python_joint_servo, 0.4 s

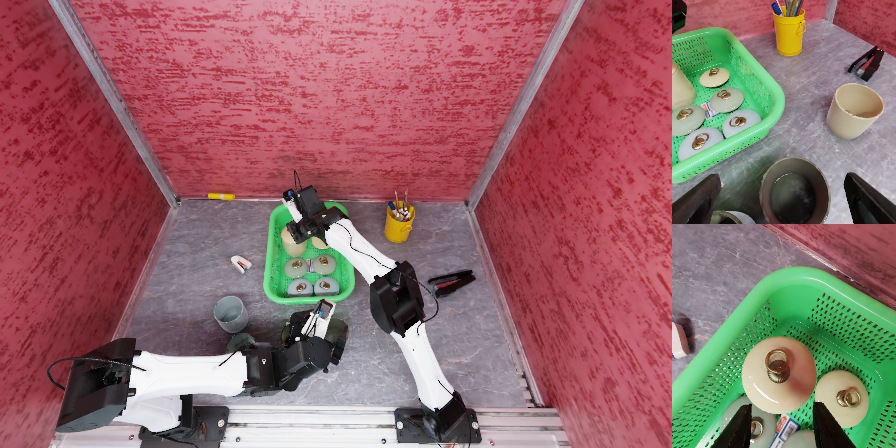R joints 35 137 129 -41 -3 -2, 503 63 149, 50 40 -76, 63 -78 0, 38. L joints -75 84 45 1 -40 -26, 200 -36 160, 78 -42 -47, -48 -88 -1, 88. Camera -96 -51 923, 62 0 -78, 1 -100 1
right.servo_j([0.610, 2.395, 2.245, -0.720, -0.047, -0.036])
right.gripper.move(0.038)
left.servo_j([-1.316, 1.462, 0.789, 0.015, -0.706, -0.459])
left.gripper.move(0.088)

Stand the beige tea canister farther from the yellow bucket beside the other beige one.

right.servo_j([0.612, 2.433, 2.264, -0.727, -0.054, -0.045])
left.gripper.move(0.089)
